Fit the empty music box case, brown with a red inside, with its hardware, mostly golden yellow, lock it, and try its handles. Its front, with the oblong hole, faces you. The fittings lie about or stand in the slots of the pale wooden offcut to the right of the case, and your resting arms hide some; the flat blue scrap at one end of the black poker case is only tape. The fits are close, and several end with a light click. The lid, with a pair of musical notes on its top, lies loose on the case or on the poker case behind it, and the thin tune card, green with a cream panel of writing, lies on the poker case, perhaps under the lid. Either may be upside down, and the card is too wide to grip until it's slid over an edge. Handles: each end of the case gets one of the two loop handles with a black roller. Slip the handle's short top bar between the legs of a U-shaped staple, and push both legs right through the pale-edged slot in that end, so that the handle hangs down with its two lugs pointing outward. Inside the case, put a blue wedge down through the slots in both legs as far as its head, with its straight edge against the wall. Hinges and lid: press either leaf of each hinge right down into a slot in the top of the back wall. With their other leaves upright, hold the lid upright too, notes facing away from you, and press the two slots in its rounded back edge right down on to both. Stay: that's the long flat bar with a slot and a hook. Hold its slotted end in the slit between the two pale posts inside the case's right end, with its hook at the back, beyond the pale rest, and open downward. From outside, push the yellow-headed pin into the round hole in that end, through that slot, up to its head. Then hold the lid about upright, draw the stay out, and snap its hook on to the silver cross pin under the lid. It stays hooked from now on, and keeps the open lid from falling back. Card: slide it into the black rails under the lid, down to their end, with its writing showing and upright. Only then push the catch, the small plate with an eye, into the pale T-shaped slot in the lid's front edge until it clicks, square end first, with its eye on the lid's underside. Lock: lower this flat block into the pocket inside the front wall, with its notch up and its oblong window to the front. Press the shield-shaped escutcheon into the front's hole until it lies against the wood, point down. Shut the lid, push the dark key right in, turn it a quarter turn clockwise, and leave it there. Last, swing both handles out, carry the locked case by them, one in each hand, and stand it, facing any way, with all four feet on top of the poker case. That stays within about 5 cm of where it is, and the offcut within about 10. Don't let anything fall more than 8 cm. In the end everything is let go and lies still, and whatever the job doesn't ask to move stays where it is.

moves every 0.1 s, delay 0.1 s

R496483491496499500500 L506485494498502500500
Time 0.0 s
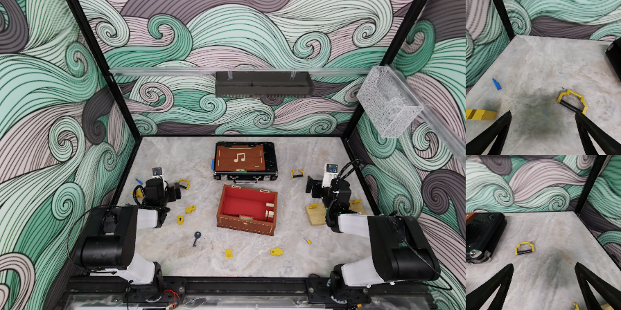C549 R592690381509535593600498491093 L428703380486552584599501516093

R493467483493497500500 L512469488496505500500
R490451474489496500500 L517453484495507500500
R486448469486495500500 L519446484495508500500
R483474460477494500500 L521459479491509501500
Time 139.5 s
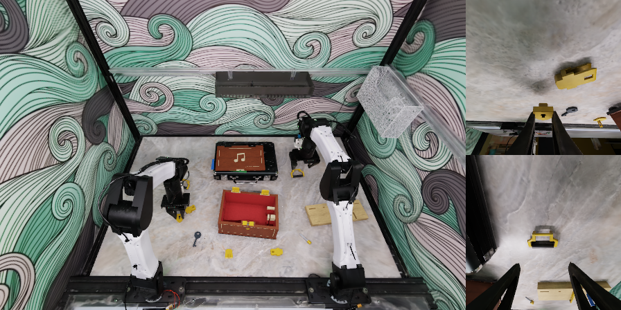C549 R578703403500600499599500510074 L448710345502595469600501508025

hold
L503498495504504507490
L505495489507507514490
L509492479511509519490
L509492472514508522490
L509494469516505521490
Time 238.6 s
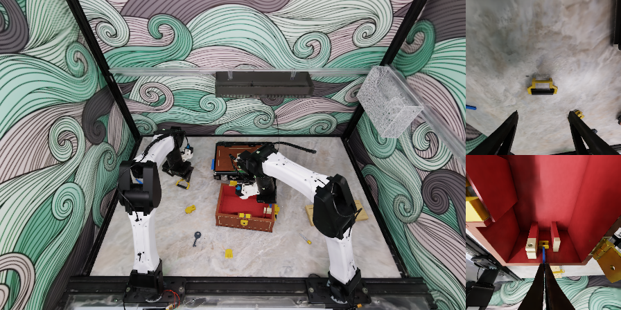C549 R536692352525597496514500599003 L444702388500600499593500462074

R500502500
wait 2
R499505499
R499508499500499500498
R499507499
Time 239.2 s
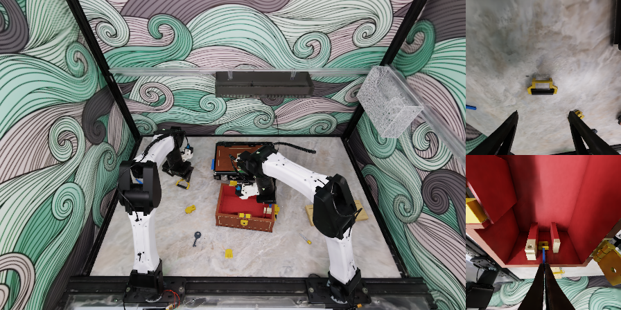C549 R536693352525597496514500599003 L444702388500600499593500462074

R498507500
R498507500
R498506500
R498507499501499499498
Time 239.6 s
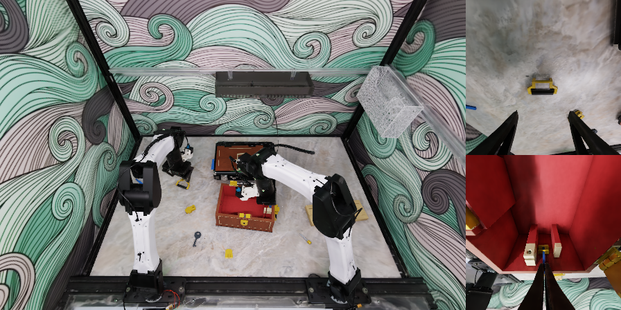C549 R536695352525597496514500599003 L444702388500600499593500462074

R498508499
R498507499
R499505499
R499503499
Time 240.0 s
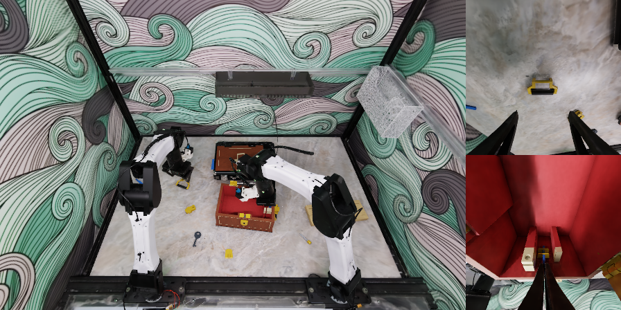C549 R536697352525597497514500599003 L444702388500600499593500462074

R499502499
R499502499
R499502499
R499502499
R499502499
R499502499
hold
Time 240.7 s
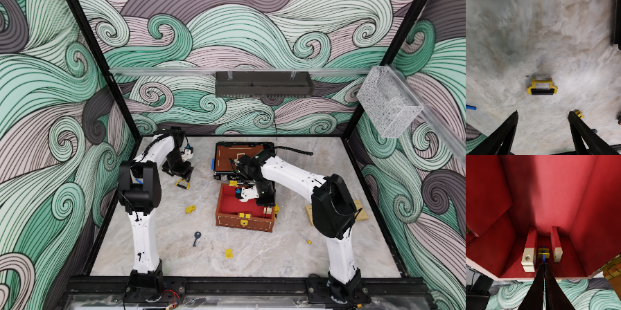C549 R536697352525597498513499599003 L444702388500600499593500462074

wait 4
R499500500500500501514
R499499500500500501513
R499499500500500501510
R499498499
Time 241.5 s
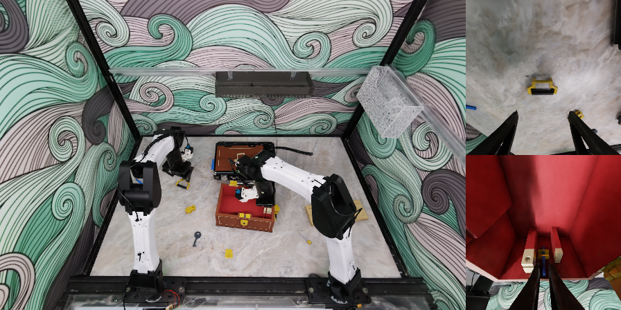C549 R536697352526597498513499599015 L444702388500600499593500462074

R499488499 L500509500500500500508
R499478499 L500518501500500500508
R500468499 L500522499
R500462499 L500522500
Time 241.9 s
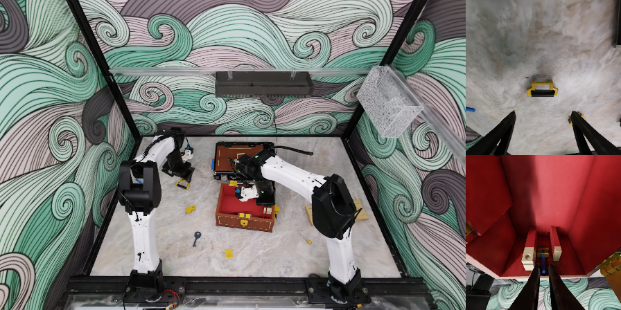C549 R536695353525597498513498599015 L444704388500600500593500462081

R502469497505497504500 L500518500
R504477497510495507500 L500515500
R504482498515494510500 L500512499
R498481505520492513500 L500511498
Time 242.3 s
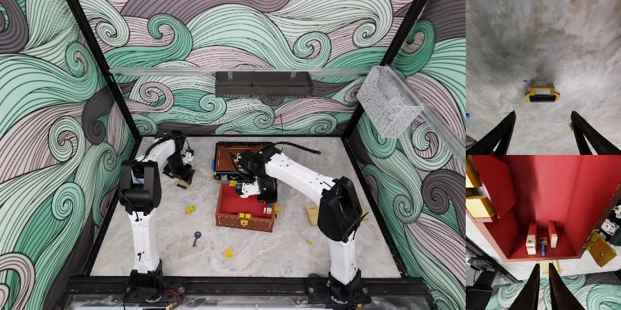C549 R537688351522598503513494599015 L444707388500600501593500462081

R493482512524491515500 L500510498
R491483515525491515500 L500510496
R490483517526492515500 L500509496
R489482519526492515500 L500509496
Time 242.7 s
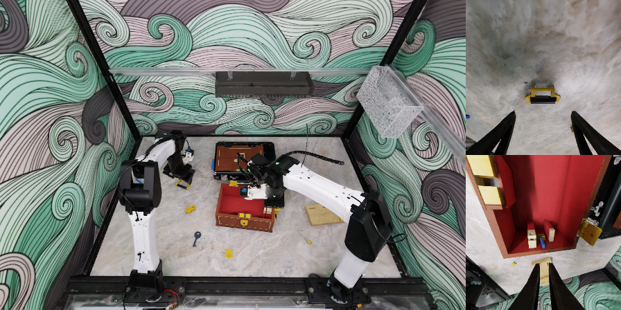C549 R538685350510597522508478597015 L444708389500600501593500462081

R489480519527493516500 L500508496
R488479520528493516500 L500505497
R488477520528494516500 L500502499
R487475520529494516500
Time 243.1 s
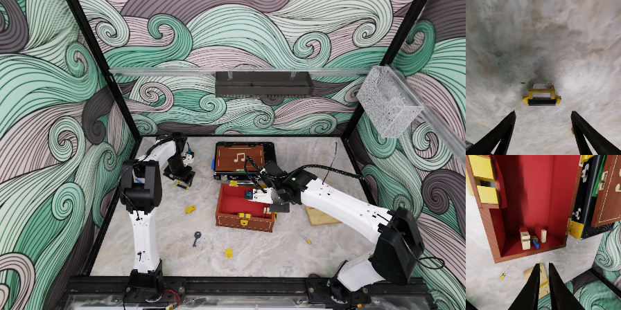C549 R539684351496591541506459591015 L444710388500600499593500462081

R486473520529495516500
R487471520530495516500
R487472519524497513500
R488471519524497513500
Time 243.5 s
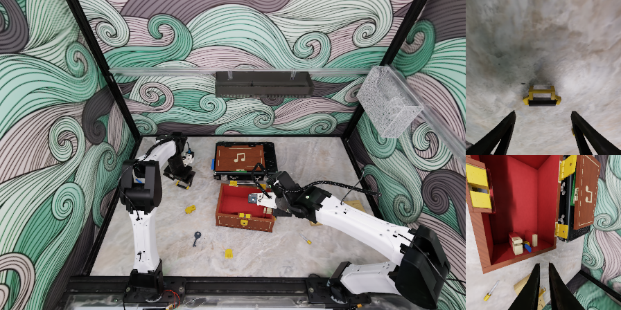C549 R538682352484579559508441581015 L444710388500600499593500462081

R488470518525498514500
R491474514521498512500
R491473513517499509500
R489472514513499507500
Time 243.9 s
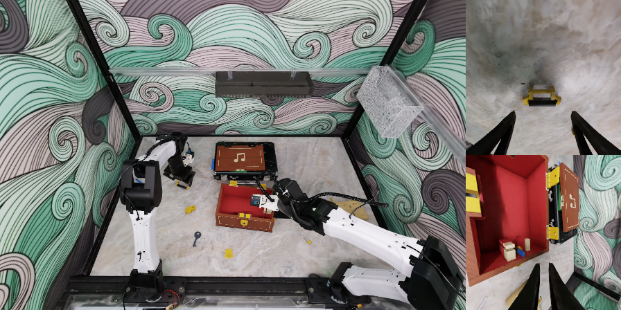C549 R537681354477568570511431571015 L444710388500600499593500462081

R491477511510499506500
R494481509508500505500
R495483508507500504500
R496485506506500503500
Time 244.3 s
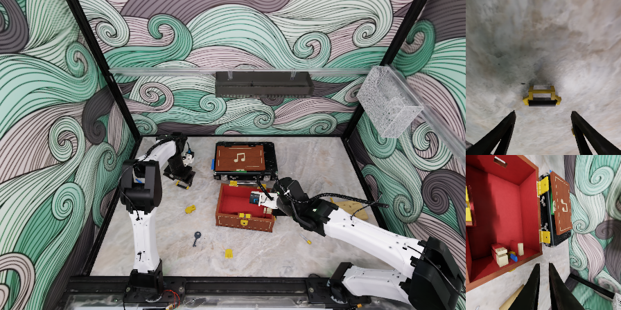C549 R536678356475563573513427567015 L444710388500600499593500462081

R497489504504500502500
R498492502
R499495501
R499497501
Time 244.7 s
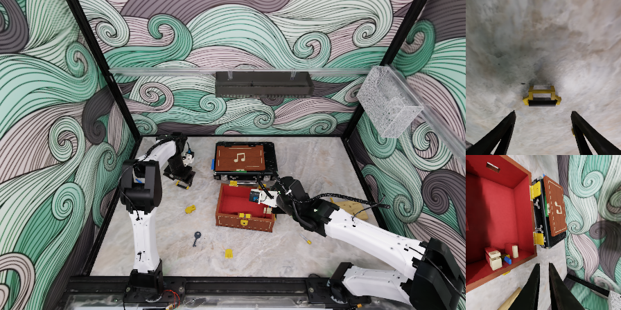C549 R535675357474560576514425565015 L444710388500600499593500462081

R499497501
R499497501
R499497501
R499498500
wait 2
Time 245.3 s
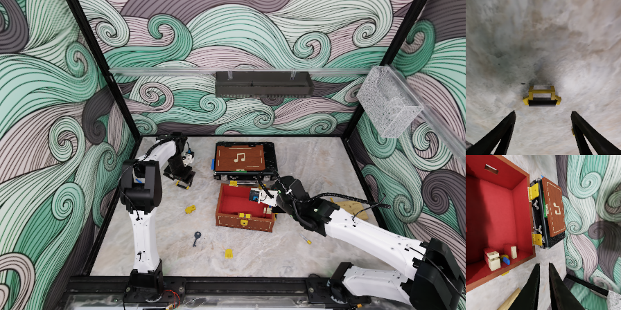C549 R535674357474559576515425564015 L444710388500600499593500462081

hold
L499506500
L499511500
L499513500
L498515498
L498516496
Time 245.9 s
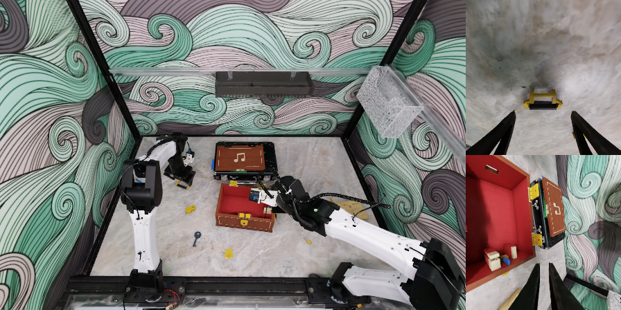C549 R535674357473559576515425564015 L444711389500600500593500462081

L498516495
L498515495
L498515495
L498513495
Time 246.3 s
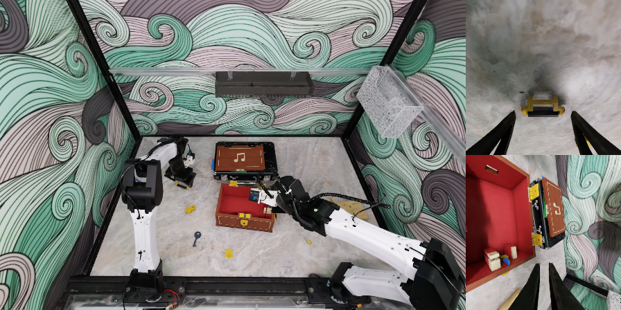C549 R535674357473559576515425564015 L444714389500600500593500462081

L498511494
L498508494
L498507494
L498506494
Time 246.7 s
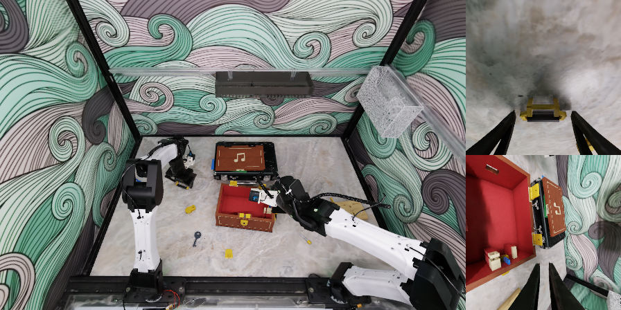C549 R535675357474560576514425564015 L444716389500600501593500462081

L498506494
L498505494
L498503496
L499501498
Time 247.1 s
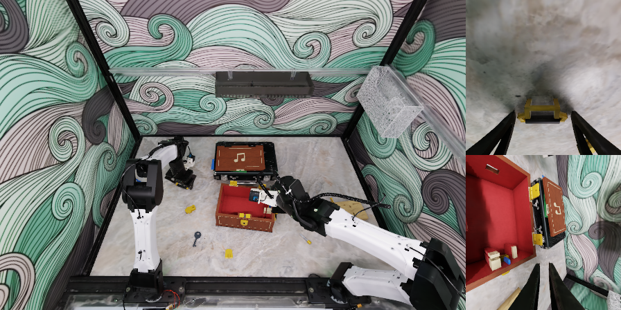C549 R535675357474560576514425564015 L444717388500600499593500462081

hold
hold
hold
L500499500500500500460
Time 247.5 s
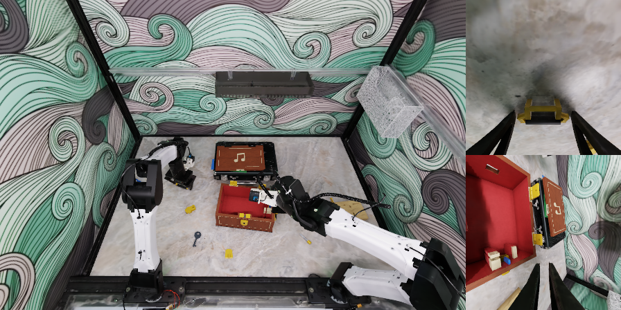C549 R535675357474560576514425564015 L443718388500600499593500462081

L500499500500500500460
L500499500500500500460
L500499500500500500460
L500499501500500500460
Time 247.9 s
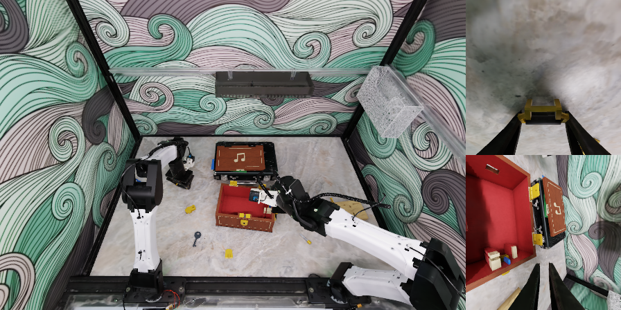C549 R535675357474560576514425564015 L443718388500600499593500462062

L500499500500500500460
L500494500
L500489500
L500484500
L500480502
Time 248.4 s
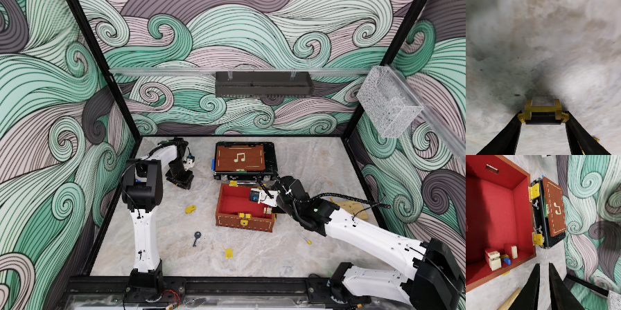C549 R535675357474560576515425564015 L443717387500600498593499462062

L500481504
L501484504
L500487503
L500488503
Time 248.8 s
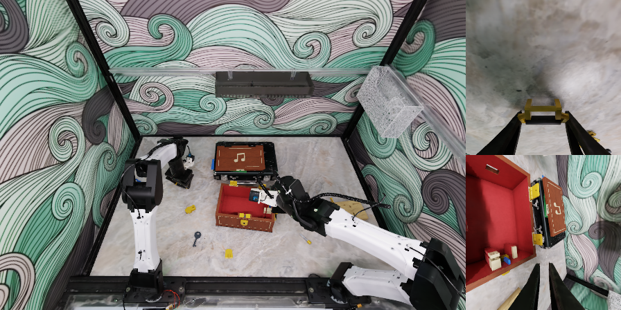C549 R535675357474560576515425564015 L443716387500600497593499462062

L501488504
L500488505503500499490
L501488505503500499490
L500490504
